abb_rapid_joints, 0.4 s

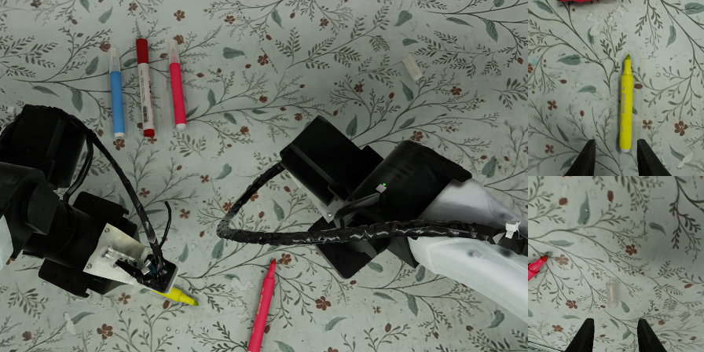R joints 36 97 68 -60 0 7, 244 -127 81, 4 0 -100, 50 -87 2, 35. L joints -20 104 69 -60 22 102, 260 140 68, -19 -32 -93, -84 54 -1, 36. Camera 154 -6 750, 26 -5 -97, -17 -99 0
T_ROB_R: MoveAbsJ [36.2,97.3,67.8,-60.4,0.1,6.5], vmax, fine, tool0;
T_ROB_R: g_MoveTo 35.4;
T_ROB_L: MoveAbsJ [-20.4,104.1,69.2,-59.6,21.8,102.2], vmax, fine, tool0;
T_ROB_L: g_MoveTo 35.7;

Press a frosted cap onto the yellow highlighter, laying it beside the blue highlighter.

T_ROB_R: MoveAbsJ [36.0,97.8,65.2,-60.3,-1.0,5.8], vmax, fine, tool0;
T_ROB_R: g_MoveTo 36.3;
T_ROB_L: MoveAbsJ [-21.1,103.9,67.9,-60.0,24.1,101.8], vmax, fine, tool0;
T_ROB_L: g_MoveTo 36.3;
